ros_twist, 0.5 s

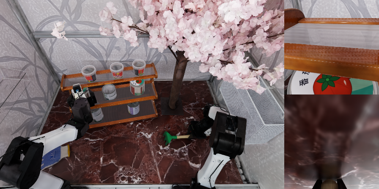R 287 -331 14, -7 42 -91, -99 -15 1, 20. L 438 268 230, 92 38 -9, 38 -93 -2, 84. Camera -112 -58 887, 63 0 -77, -1 -100 0

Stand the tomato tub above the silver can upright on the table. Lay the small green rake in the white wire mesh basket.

right_twist: {linear: {x: -0.002, y: 0.001, z: 0.047}, angular: {x: 0.00, y: 0.00, z: 0.00}}
right_gripper: {position: 0.015}
left_twist: {linear: {x: 0.000, y: 0.000, z: 0.010}, angular: {x: -0.02, y: -0.05, z: 0.00}}
left_gripper: {position: 0.078}
